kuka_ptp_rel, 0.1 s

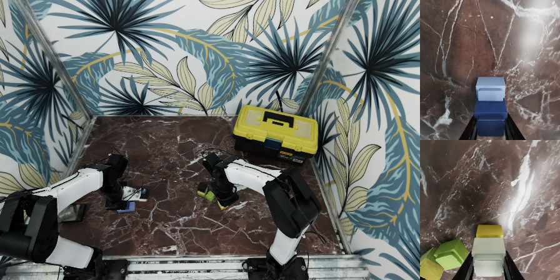R joints 36 99 61 -52 1 97, 235 -132 45, -1 0 -100, -87 -48 1, 30. L joints -11 85 46 -49 -1 73, 227 260 42, 1 1 -100, -100 -8 -1, 31. Camera -125 -67 881, 62 -2 -78, -1 -100 1

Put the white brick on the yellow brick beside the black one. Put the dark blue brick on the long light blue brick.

R: GRIP(0.0)
L: PTP_REL {A1 0.02, A2 -0.05, A3 -0.06, A4 0.00, A5 -0.02, A6 0.01}
L: GRIP(0.0)
